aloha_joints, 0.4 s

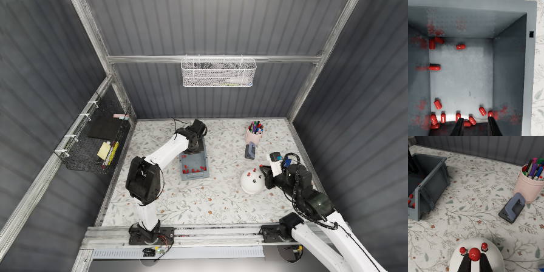R joints 24 29 37 -35 -1 2, 218 -202 224, 80 38 -47, 41 -91 -3, 9. L joints -30 106 90 -53 -8 -37, 386 108 133, 38 -6 -92, 12 -99 11, 26. Camera -139 62 887, 64 0 -77, -2 -100 -1
[-0.529, 1.853, 1.574, -0.922, -0.147, -0.649, 0.27, 0.413, 0.513, 0.646, -0.603, -0.009, 0.027, 0.09]

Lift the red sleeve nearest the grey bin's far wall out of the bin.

[-0.487, 1.949, 1.698, -0.880, -0.330, -0.585, 0.26, 0.323, 0.527, 0.580, -0.721, -0.056, -0.097, 0.04]
